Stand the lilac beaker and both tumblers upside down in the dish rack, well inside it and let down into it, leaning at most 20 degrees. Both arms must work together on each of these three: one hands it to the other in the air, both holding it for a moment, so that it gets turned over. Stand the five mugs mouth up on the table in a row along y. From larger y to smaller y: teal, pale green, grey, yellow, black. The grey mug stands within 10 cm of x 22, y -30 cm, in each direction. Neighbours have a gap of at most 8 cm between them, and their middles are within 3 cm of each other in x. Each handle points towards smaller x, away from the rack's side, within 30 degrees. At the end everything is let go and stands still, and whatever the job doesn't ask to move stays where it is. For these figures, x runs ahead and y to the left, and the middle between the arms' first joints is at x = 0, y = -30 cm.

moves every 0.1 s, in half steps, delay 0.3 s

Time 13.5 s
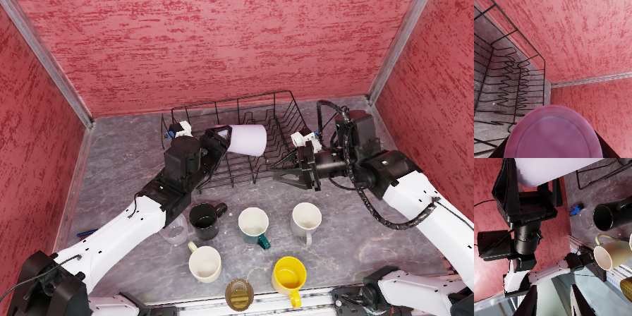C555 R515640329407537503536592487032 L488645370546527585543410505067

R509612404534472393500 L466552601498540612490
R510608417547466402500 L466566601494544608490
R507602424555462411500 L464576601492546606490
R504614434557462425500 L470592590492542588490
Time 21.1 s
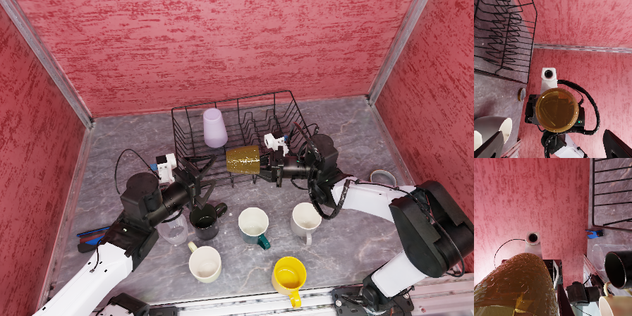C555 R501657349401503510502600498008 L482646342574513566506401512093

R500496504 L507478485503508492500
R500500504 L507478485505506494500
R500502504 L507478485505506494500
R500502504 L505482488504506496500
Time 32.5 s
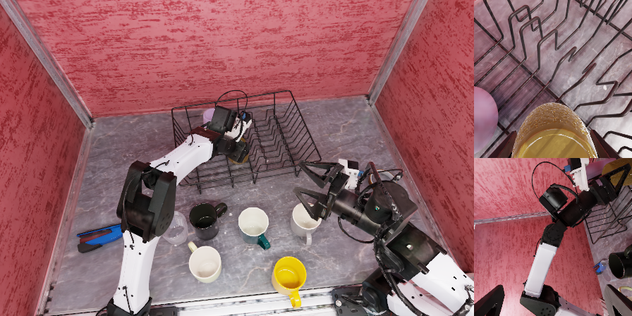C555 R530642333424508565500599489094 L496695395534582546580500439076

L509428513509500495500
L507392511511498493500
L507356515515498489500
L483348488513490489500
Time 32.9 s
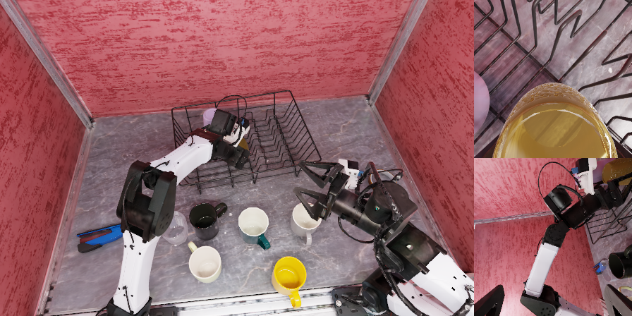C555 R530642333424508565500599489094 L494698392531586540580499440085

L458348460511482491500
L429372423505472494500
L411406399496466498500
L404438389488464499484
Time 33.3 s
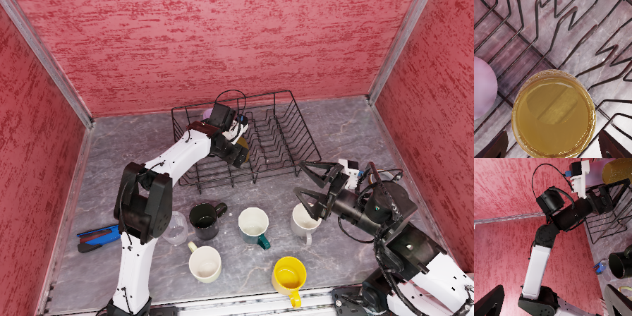C555 R530642333424508565500599489094 L491690388528589536581499441085

L402454388486462501484
L402458388488462501475
L402460386488462501483
L401468378484464502476
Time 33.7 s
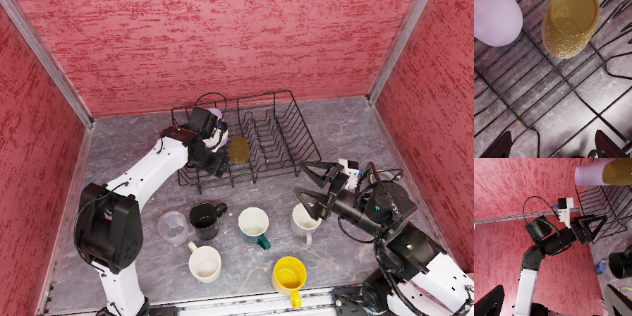C555 R530642333424508565501599489094 L475681369519593531588498453075

L403472380484464504484
L410474393488466503490
L415478400490468503500
L434488428496474502500
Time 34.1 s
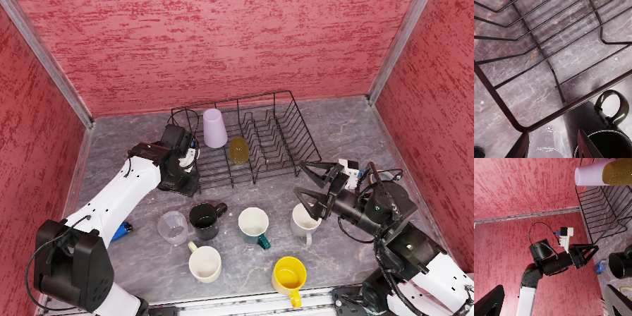C555 R530642333424508565501599489094 L458680347510597521595497469043

L452500451500478500500
L478506482504486498500
L492506499508490499500
L501494514512494497500
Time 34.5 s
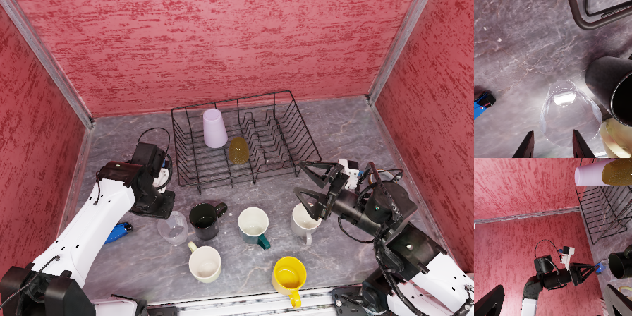C555 R530642333424508565501599489094 L443679330503599512599499484037

L504486522516494498500
L505478531518494496500
L507478531518494496500
L507478529518494496500
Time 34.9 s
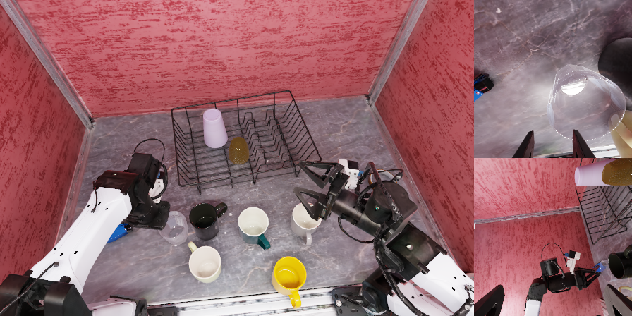C555 R530642333424508565501599489094 L441683325502600506599499486037

L507478529516494496500
L506480527514496495500
L506484521510498497500
L504486516508498497500
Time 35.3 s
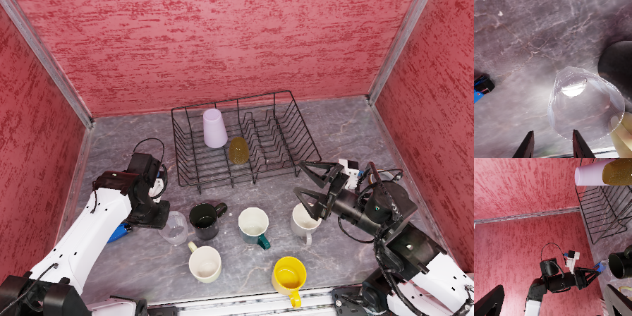C555 R530642333424508565501599489094 L441683326502600510599499488037

L503488512506500499500
L503492506
L502496502
hold
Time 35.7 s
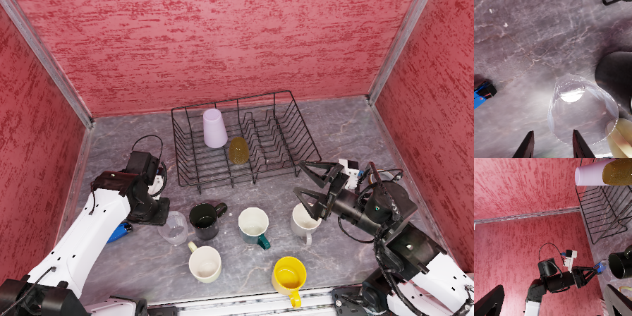C555 R530642333424508565500599489094 L441682328503599513599499489037

hold
R491494511502502502500 L502508502502502498500
R480488520506504505500 L501514506
R456494536504502502500 L502538504502504498500
R435498546500500502500 L500564498
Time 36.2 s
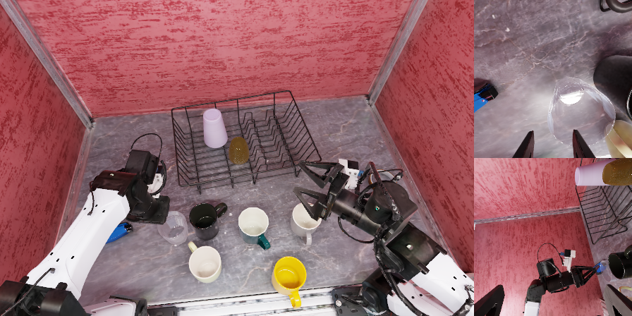C555 R530642333424507565500599489094 L441681329503599515599499489037

R442498543 L499582494
R459482532504502504500 L498582498
R482458518507504509500 L500572500
R493444509511504511500 L500566496496504500500
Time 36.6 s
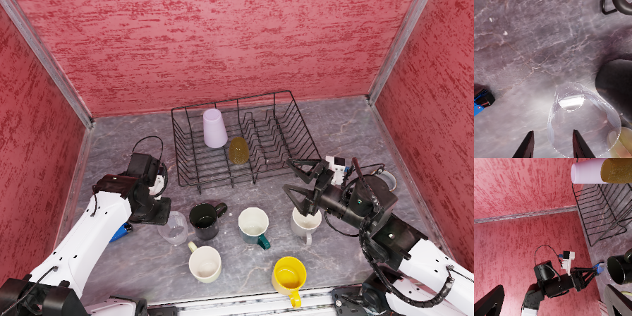C555 R522647337423512563504599486094 L441685329503599516599499489037

R495454508507504511500 L498548496496504500479
R495466506505502507500 L498534496496504500479
R496472504503502506500 L499524494496502500473
R496474504501502506500 L499522490494502501484
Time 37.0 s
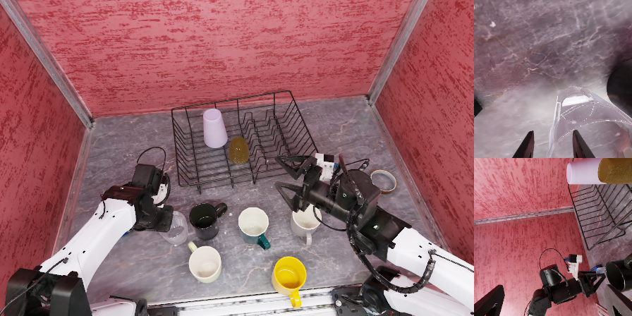C555 R519648340424512564504599486094 L441694329503599516599499489032

R496476504 L499522486492502501494
R498484504 L496524484492502503494
R500494502 L496524484492502503494
L496524484492502503494
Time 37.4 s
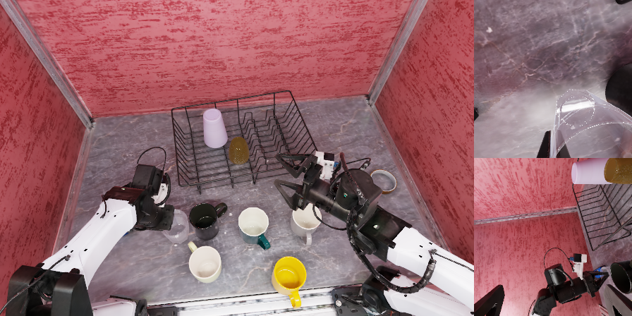C555 R519646341424510564503599488094 L441695330504598518599498488007

L496522484492502503494
L496522484492502503494
L496522482490502503494
L496520480488502503494
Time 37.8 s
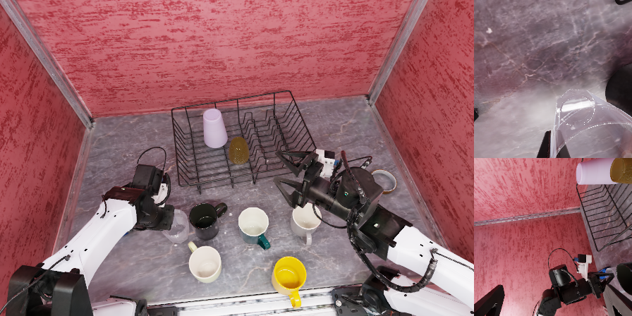C555 R519644341424509565501599488094 L441695330504598518599498488007

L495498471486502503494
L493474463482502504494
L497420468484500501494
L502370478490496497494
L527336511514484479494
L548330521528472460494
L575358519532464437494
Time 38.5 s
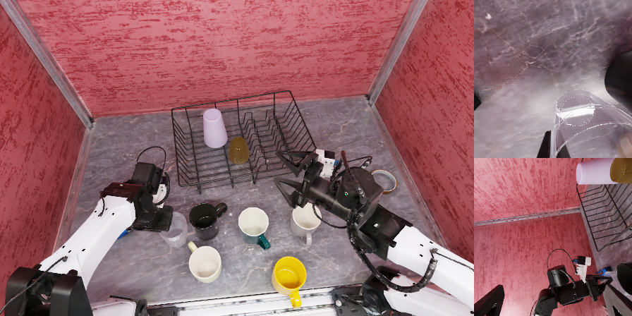C555 R519644341424509565501599488094 L441687328504599513599498488007

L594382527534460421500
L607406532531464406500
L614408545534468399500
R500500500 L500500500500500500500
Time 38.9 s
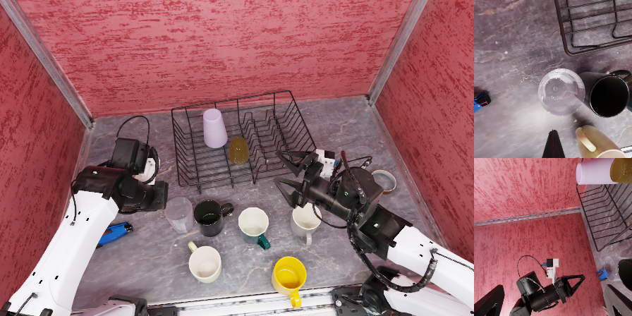C555 R519644341424509565501599488094 L448664333521592533597478501000

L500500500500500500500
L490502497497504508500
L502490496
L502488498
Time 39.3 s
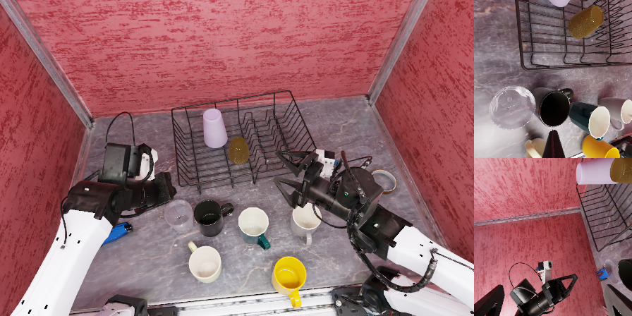C555 R519644341424509565501599488094 L455659336537582543589455509000

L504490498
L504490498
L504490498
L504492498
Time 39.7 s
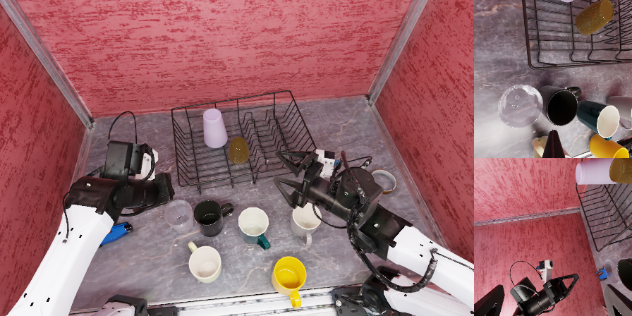C555 R519644341424509565501599488094 L454660335535584542590458509000

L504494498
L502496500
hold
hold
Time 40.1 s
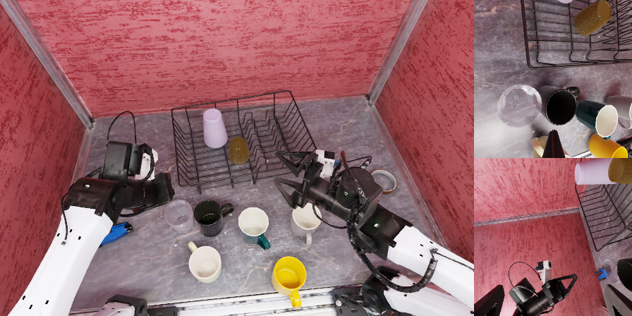C555 R519644341424509565501599487094 L455659335536583543590457508000

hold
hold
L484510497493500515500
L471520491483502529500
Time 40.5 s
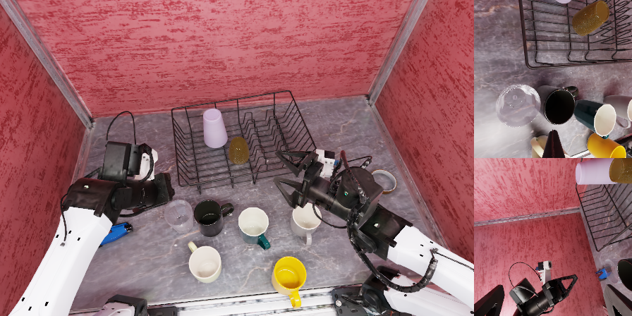C555 R519644341424509565501599487094 L455659335537583543590456508000

L448546499471508554500
L433564510461516573500
L439588510464516567536
L451602503469518555536
L465582489478512538523
L477564486486508525500
